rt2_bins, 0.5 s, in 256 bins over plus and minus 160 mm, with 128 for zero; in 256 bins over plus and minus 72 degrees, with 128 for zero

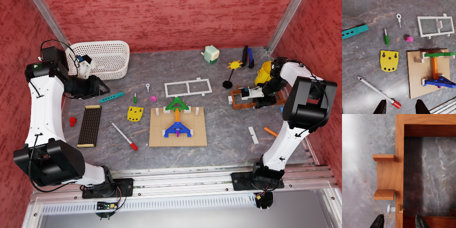R 341 -377 47, 1 17 -98, 100 -3 1, 32. L 310 284 244, 37 -45 -82, -12 -89 43, 33. Camera -133 34 831, 49 0 -87, -5 -100 -2

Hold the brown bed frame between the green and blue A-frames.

0 127 127 130 128 128 128 255 128 128 128 128 128 128 159
